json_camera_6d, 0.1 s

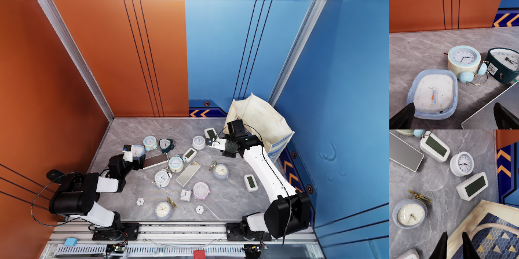R 144 88 821, -22 15 96, 16 -97 19, 20. L -340 150 945, 16 -44 89, 99 11 -12, 94. Camera 901, 0 -65 -76
{"right": {"position": [0.144, 0.088, 0.821], "rotation": [-0.962, -0.193, -0.194, 0.157, -0.970, 0.186], "gripper": 0.020}, "left": {"position": [-0.340, 0.150, 0.945], "rotation": [0.049, -0.893, -0.448, 0.986, 0.114, -0.119], "gripper": 0.094}}

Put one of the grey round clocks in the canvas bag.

{"right": {"position": [0.136, 0.105, 0.829], "rotation": [-0.986, 0.043, -0.162, -0.082, -0.967, 0.243], "gripper": 0.019}, "left": {"position": [-0.340, 0.150, 0.945], "rotation": [0.049, -0.893, -0.448, 0.986, 0.114, -0.119], "gripper": 0.094}}
